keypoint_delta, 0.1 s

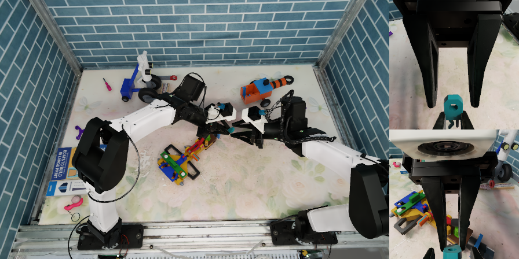R 123 671 397, -93 30 20, 19 -6 98, 35. L 96 682 403, 83 53 -14, -19 5 -98, 16. Camera 833, -1 86 51, 100 1 0

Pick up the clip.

R500500500506498531494502469 L500500500503499516497500485
